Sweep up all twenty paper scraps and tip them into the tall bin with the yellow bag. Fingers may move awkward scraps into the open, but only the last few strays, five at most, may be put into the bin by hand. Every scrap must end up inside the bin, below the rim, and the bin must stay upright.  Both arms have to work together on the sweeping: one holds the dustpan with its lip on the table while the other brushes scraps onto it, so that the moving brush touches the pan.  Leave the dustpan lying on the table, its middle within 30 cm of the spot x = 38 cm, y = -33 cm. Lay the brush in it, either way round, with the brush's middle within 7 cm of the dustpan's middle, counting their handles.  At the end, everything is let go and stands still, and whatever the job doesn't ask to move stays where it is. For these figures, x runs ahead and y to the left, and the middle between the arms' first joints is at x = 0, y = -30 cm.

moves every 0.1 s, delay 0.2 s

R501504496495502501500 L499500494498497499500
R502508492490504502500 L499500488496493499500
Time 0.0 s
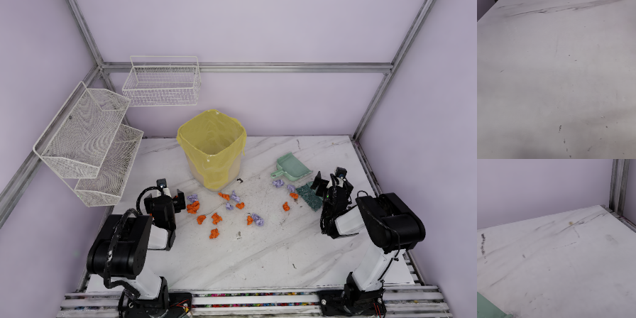C551 R598701392529516594595503470094 L431711376472537588596511526093

R501503490489507504500 L503499480496491498500
R501495489490509505500 L506497475498489498500
R498492492490510506500 L503501470495489498495
R498490495490511507500 L498504468492490498495
R497490497490512508492 L492500468491490498494
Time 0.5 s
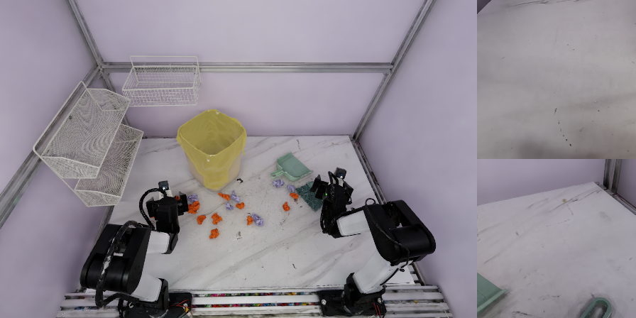C551 R597703389531526591595501468094 L434710373470540586595510529093

R496492497490513508492 L489500467489491498500
R496495496489513509491 L487500467488491497495
R496495496489514509495 L486499468486492497500
R496494496489514510493 L484496469486492496495
R494493497489514510495 L483490471486492495500
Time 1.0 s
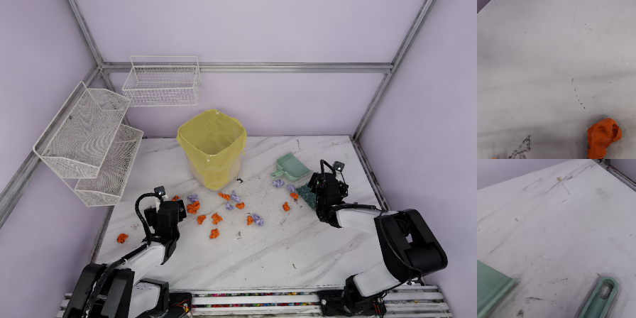C551 R593701389536542583590505458083 L433707361465548580593507536084

R493495497488514511492 L480488470486492493494
R493499496487514511494 L480488468485493492500
R492505495484515512491 L478488465485494491493
R490508494483514514493 L477486464485495490495
R492507493487511511500 L486491472488498492500
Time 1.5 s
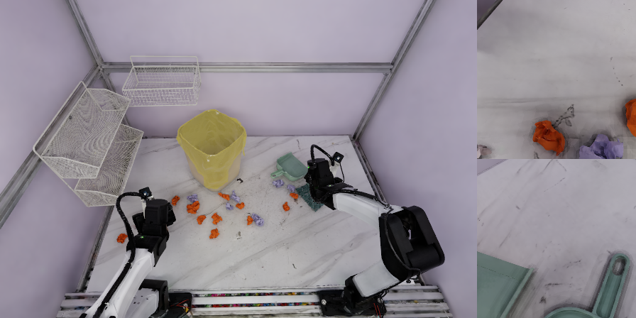C551 R589697391538556574584512447072 L427702352461559571590506544076

R489507494487510512492 L485492474489498492495
R486507496486511514493 L482493474490498492495
R487503499489509512500 L484491480493498494500
R485503499490509514493 L483491482497498496495
R484504498488509516493 L481496482498498497495
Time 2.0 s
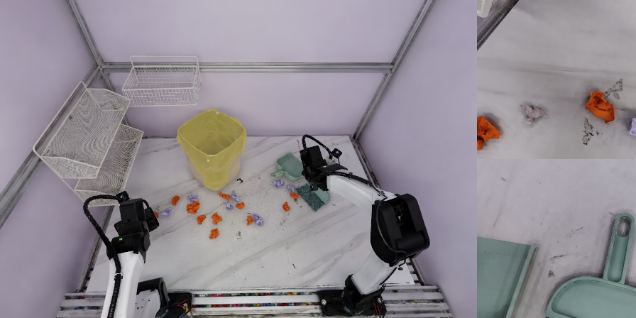C551 R584699393536573558573516433059 L415697340461572557583501555067

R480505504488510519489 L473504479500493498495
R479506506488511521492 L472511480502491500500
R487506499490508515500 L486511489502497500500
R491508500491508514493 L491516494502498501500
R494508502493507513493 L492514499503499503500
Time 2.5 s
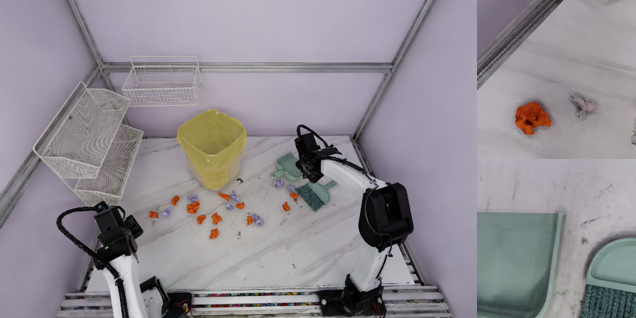C551 R576700397524585547562524425045 L406700331459575551576498565060

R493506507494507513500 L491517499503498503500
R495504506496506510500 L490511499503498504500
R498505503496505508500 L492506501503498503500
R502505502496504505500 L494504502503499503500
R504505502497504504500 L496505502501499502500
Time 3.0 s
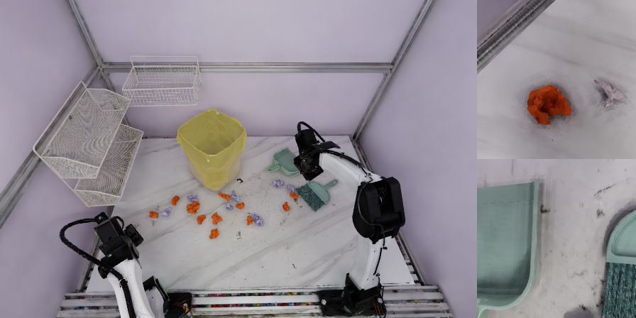C551 R572703399513590541553528420039 L404709328458576549573497568060

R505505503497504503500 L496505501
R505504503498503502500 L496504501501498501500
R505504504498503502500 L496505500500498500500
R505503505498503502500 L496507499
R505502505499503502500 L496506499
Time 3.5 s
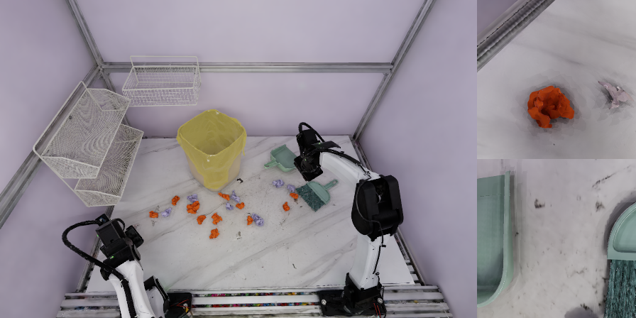C551 R573706399510592538550528418039 L404711328457576549573497568060

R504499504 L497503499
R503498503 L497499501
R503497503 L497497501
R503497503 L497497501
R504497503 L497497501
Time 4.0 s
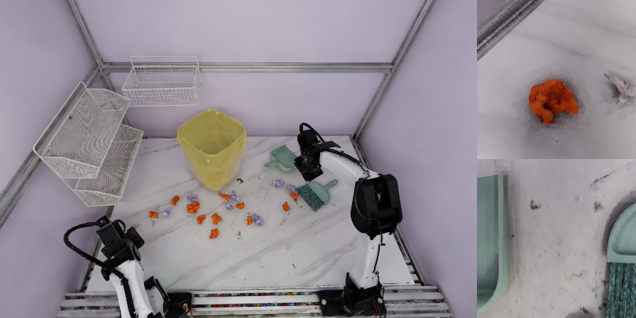C551 R573707400508593536548528417039 L404714328458577548573497569060

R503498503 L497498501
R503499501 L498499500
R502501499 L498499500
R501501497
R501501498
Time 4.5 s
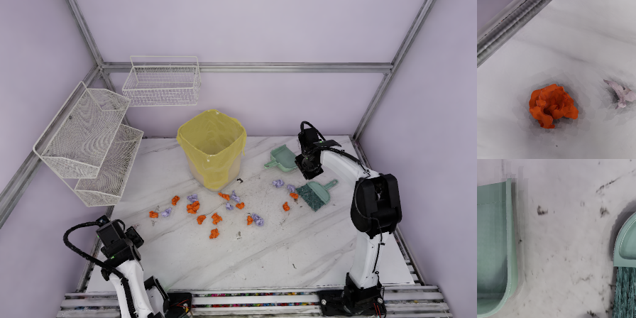C551 R574706401508592537547529417039 L403713328457576549572497569060

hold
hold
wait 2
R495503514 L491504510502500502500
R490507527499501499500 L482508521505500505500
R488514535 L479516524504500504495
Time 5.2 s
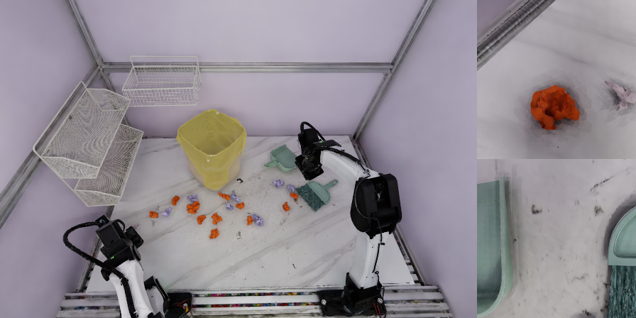C551 R574706401509593536547528416039 L403713328456575549572497569060

R488519532500500499500 L480516523504500504495
R491523524 L481511521505500504500
R493522521 L483507520505501505500
R495515516501500499500 L487503516505501505500
R496513512 L491503512503502503500
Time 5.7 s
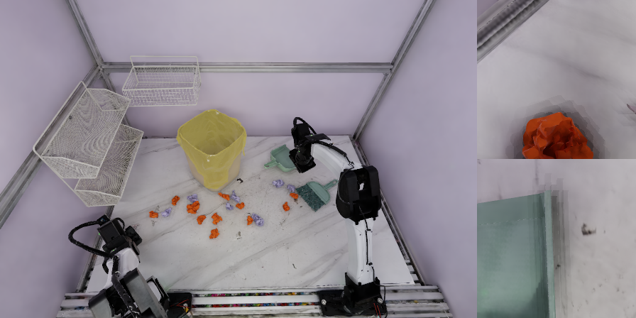C551 R570713414509593536546528416039 L398723333457577546571497571056

R497512510 L493503509502502503500
R497511511503499500500 L495505506
R497510510503499500500 L498505505
R498508509 L499505503500502500500
R499508508 L501507501
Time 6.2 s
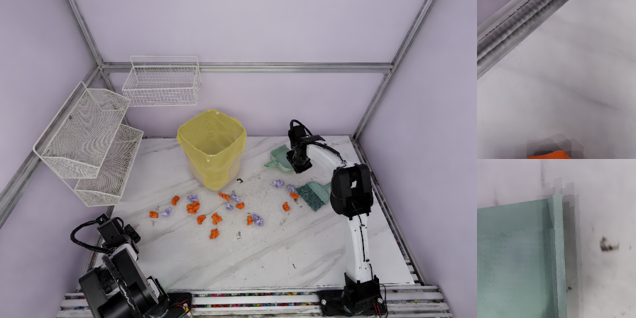C551 R570720418509593535546527415039 L394726336455575548570497571056

R500508507 L503509499497502498500
R500508506 L505511499496502497500
R501508505 L506511498496502497500
R501509503500500499500 L506511497496503497500
R501509502 L508511496495503496460
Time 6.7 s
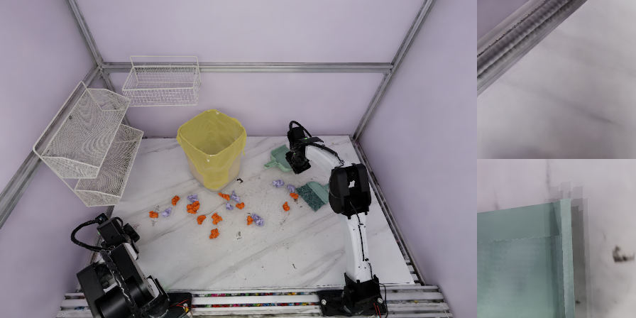C551 R569722419509593536546528416039 L393726338453573549570497571056

R501508501 L508512496495503496460
R501503501 L509511496495503496463
R501499502 L509511497496503495479
R501499502 L509511496496503495480
R501499502 L509511496496503495480
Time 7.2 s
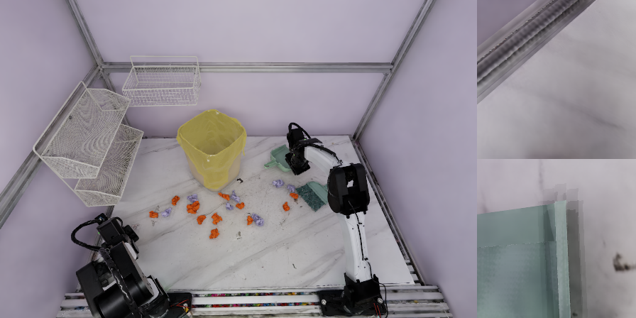C551 R570725419509593535546527415039 L392726337452573548570498572021

R500499502 L509510496496502495490
R500499502 L509510496496502495490
R501499502 L509510496496502495490
L509510496496502495490
L509510496497502495490
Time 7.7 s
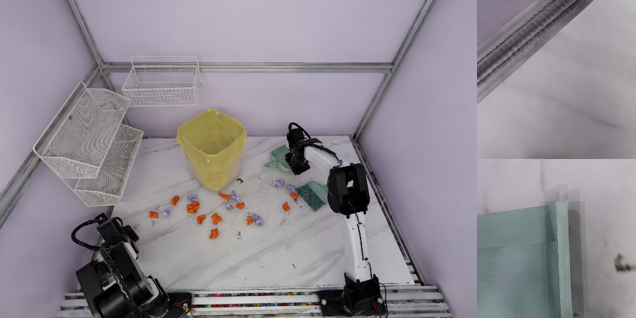C551 R569725420509593535546527415039 L392726338452573549570499571021

L508510496497501495490
L508510496497501495490
L509510496497502495490
L509510496497502495490
R500500499500499500462 L516517492494503492490
R500501499500499500462 L522524489492504488490
R500501499500500500484 L525516485490506487490
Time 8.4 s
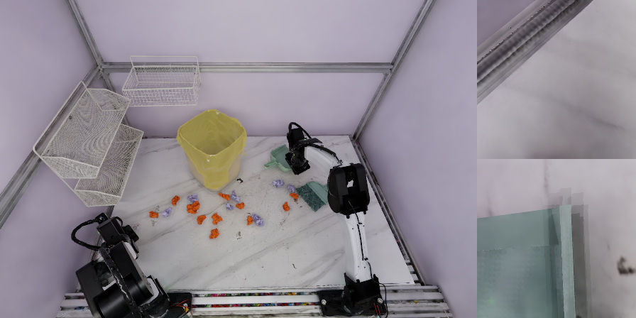C551 R570725420510593536546528416027 L392726338452573548570499571021

L526507481489508487490
R500494496499500500500 L529497478491510489490
R501487493497500500500 L525488475494509493490
R504476495498494500499 L522483481498509497490
R506464500499488500499 L519478489501508501490
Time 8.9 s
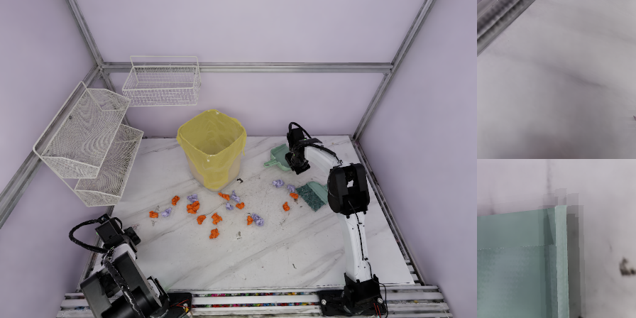C551 R570725420510593536546528416002 L398726334462580546575497566021

R517461508501483501499 L520481497502509503490
R526460513503480502499 L520484502502509503490
R529464512503480502499 L518487505502508503490
R530472512503481503499 L519488509502508503490
R528476514505482503499 L520486513502507503490
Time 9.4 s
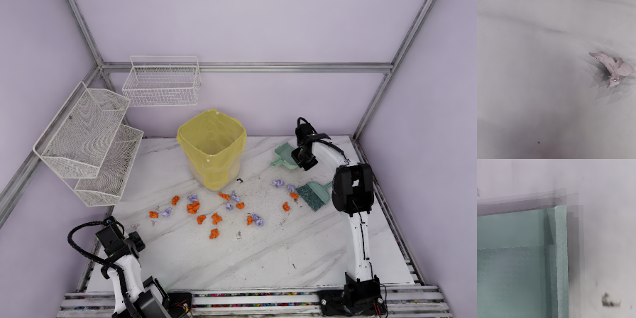C551 R578721422508594534557524422002 L407721330469581550581495558021

R515480512505485503499 L514485513503504504490
R507491511505489503499 L515483518504503504490
R501500512506493504499 L518480524505504504490
R496501512506495504499 L513478524506503504490
R495507507503496504499 L513478528507502504490
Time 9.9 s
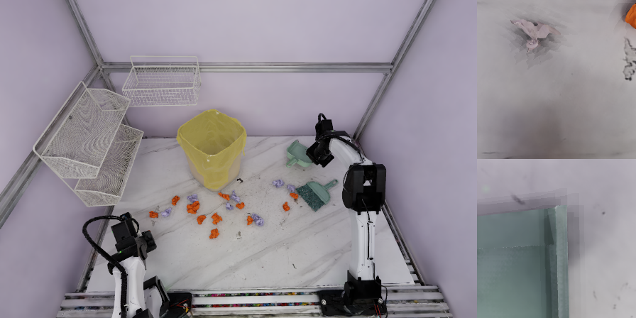C551 R591718424503594535567524429002 L417722331478584550588495547021

R494512502501497503499 L515482530507502503490
R493515500500498503499 L517483531507503503490
R493517497498498503499 L518484534508503502490
R493515497498498504499 L519485538509504502490
R493514498498498503499 L518483539511504502490
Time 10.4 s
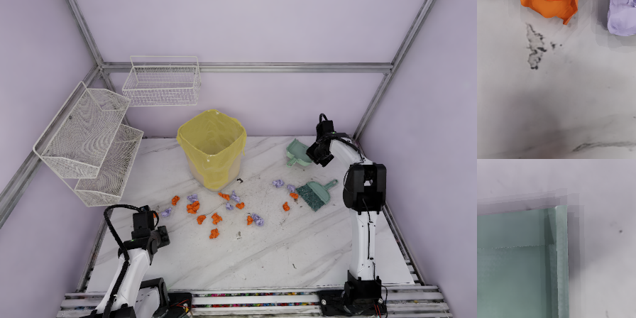C551 R592720427502592539569527433002 L430723337487587547594496533021

R493512498498499503499 L513488536511503502490
R493511498499499503499 L508492533512501502490
R493510498499499503499 L503497527511500502490
R493508498499499503499 L500500521510499502490
R494505498499499503514 L497500513508498502490
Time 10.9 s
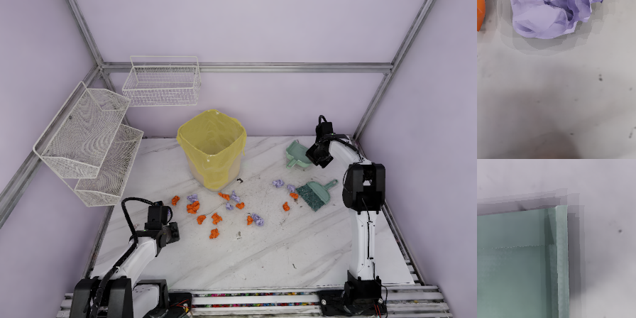C551 R592722427502592538569527433002 L438727342492589545597496525021

R494504497498499503512 L498502506505498502490
R494499495498499503519 L498502501502498502524
R494494493498499503510 L498501499501498502524
R495486490497499503508 L497501496499498502520
R495478488497499503500 L495500492498497502500
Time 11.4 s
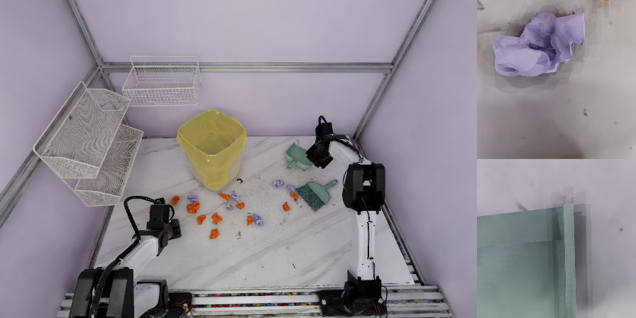C551 R592722426501592538569527433018 L438727347492586551597495523023

R495469485497499503500 L495488480496496502500
R496458484 L495475469494495503500
R497447486500500502500 L496464478500492503500
R498440487500501502500 L497457497507490503500
R501445483497503502506 L502461509511487503500
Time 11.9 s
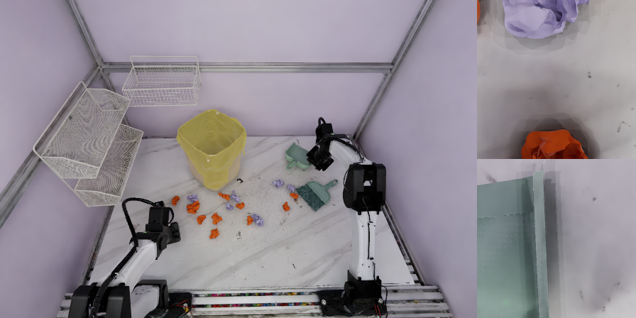C551 R591721421500595531569522431025 L439724341492588547597496524043

R504453477495505502506 L506464514514485503500
R510466463490508502510 L516466518517484502500
R516474455488510502507 L521467522520482501500
R513478464491509502500 L513470521518483500500
R514488462490509502509 L514473522518483500500
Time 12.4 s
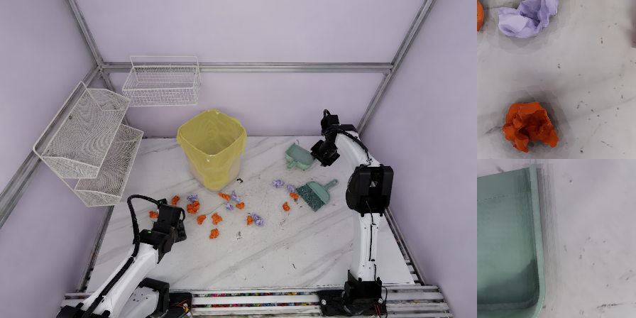C551 R593709416501597526567519428036 L446715340487585551596497529043

R514499458488510502509 L518474525520483499500
R512503460488509502505 L522474525519486499500
R512508464490509503505 L526475526521486498500
R511512470492509503505 L530475527522485498500
R508511474494508503500 L530476526520486498500
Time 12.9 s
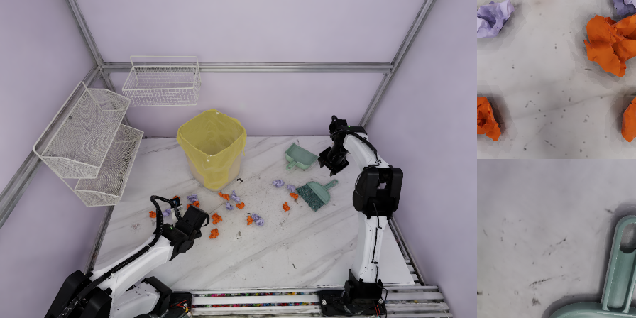C551 R600711404502599512559509420047 L455714343480580556593498537043

R504514482495507502500 L533477526520486498505
R501517486496505502500 L534478526521486499505
R498515489496504502500 L530480523519488499500
R498510491497503502500 L531482521518488500500
R498504493498503502500 L531482521518488500500
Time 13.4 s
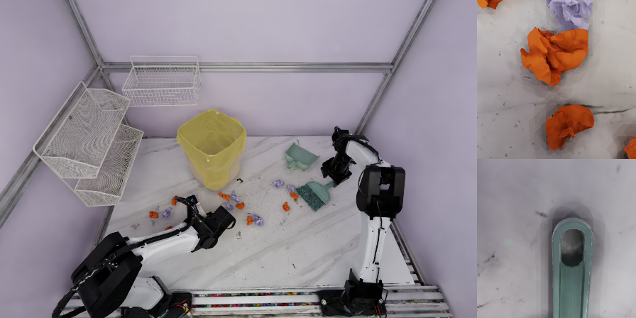C551 R603720397501600504553502415050 L469714348472573562589496544048

R498503492497503502500 L525482518516490501500
R498502491497503502500 L526484517516490502500
R498501491497503502500 L527484518517489503500
R497501491497502502500 L521485516515491503500
R497500492497502502500 L523486515515491503500
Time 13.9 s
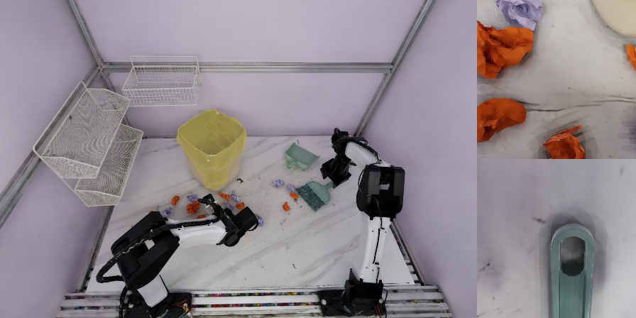C551 R603721397502600504553503415050 L482714353466567566585493552048

R497499494498501502500 L521485515515491505500
R498498495 L520485515514492504500
R499498496 L518488513513494504500
R500498498 L512487512513494504500
R500497499 L514487515513495504500
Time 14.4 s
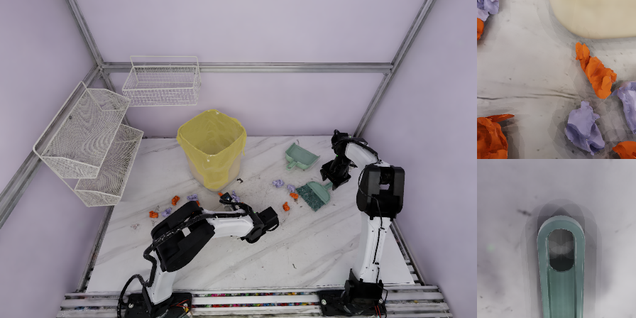C551 R603722395500600502551502414050 L495716358459560568581490558048

R500497500 L513487513512496504500
R500497501 L507486509511497504500
R500497501 L503487509510498504500
R500497501 L501488509509498504500
R500497501 L502490510508499504500
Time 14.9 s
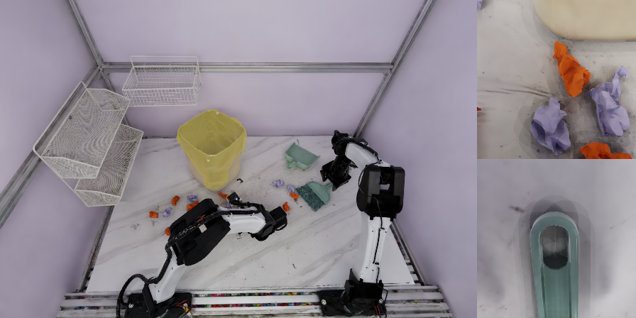C551 R603722394499600501551501414050 L500718362454555569578487562048

R500498501 L503490511508499504500
R500498501 L503491511508499504500
L503491511509499504500
L501489509508499504500
L500487508508499504500
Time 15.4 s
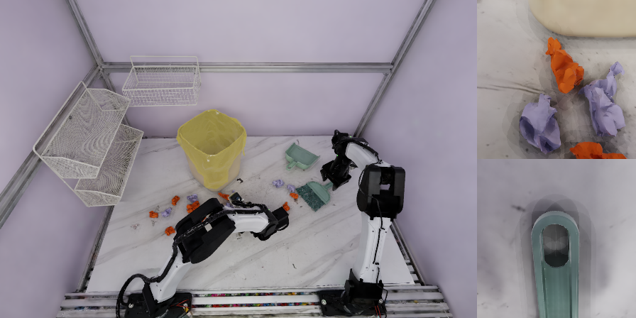C551 R603722395499600501551501414050 L501720363452554569577487562048

L499484507508499503500
L499484507508499503500
L498485506507500504500
L499485506507500504500
L499487505506500503500
